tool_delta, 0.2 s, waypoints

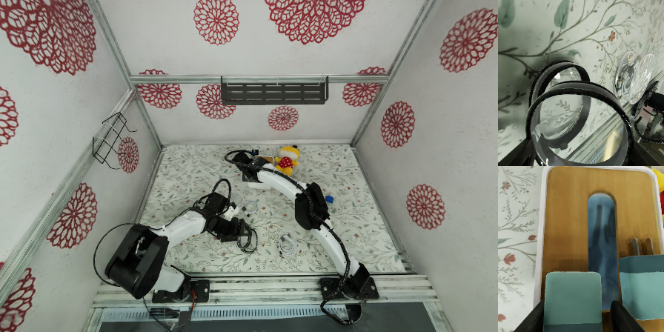R 32 804 611, 12 81 57, 99 -6 -13, 51. L -27 817 317, 69 72 -5, 72 -69 -1, 72. Camera 879, 0 77 64, 100 0 0

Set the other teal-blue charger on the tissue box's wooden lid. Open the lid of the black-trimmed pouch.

R518508458500499501501 L506518490470501509496
